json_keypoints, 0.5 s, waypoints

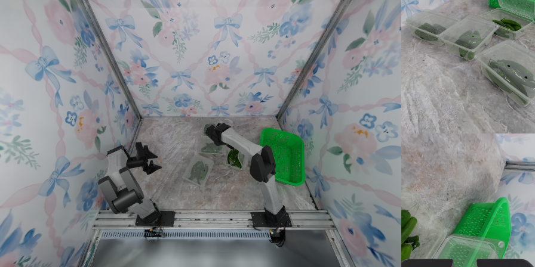R 376 -178 158, 48 -67 -57, 35 -45 82, 0. L 262 316 125, 42 -81 -41, -88 -47 0, 73. Camera -126 59 886, 62 1 -78, 1 -100 -1
{"right": {"points": [318.4, -98.2, 225.6, 373.0, -173.9, 149.5, 379.9, -182.8, 166.0]}, "left": {"points": [211.6, 412.3, 174.3, 221.4, 294.0, 124.5, 303.6, 337.4, 124.5]}}

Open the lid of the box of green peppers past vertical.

{"right": {"points": [305.6, -131.4, 236.9, 359.7, -207.7, 160.9, 366.7, -216.5, 177.4]}, "left": {"points": [211.5, 412.2, 174.4, 221.2, 293.9, 124.7, 303.5, 337.2, 124.8]}}
